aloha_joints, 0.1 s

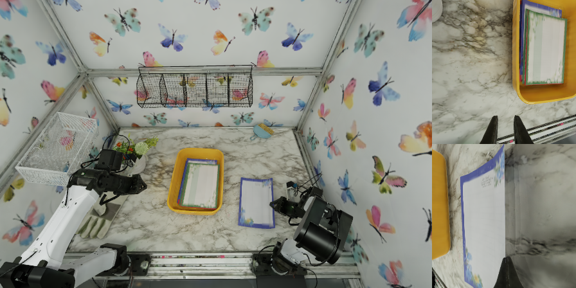R joints -35 86 29 -30 -45 -19, 231 -319 34, 46 55 -69, -9 -75 -66, 1. L joints -7 66 63 -64 16 -10, 237 230 206, 35 -30 -89, -7 -95 30, 20. Camera -120 -65 901, 63 0 -77, -1 -100 -1
[-0.126, 1.144, 1.097, -1.119, 0.271, -0.176, 0.21, -0.613, 1.498, 0.514, -0.516, -0.786, -0.323, 0.01]

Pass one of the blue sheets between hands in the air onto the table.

[-0.126, 1.144, 1.097, -1.119, 0.271, -0.176, 0.23, -0.618, 1.512, 0.491, -0.531, -0.792, -0.342, 0.00]
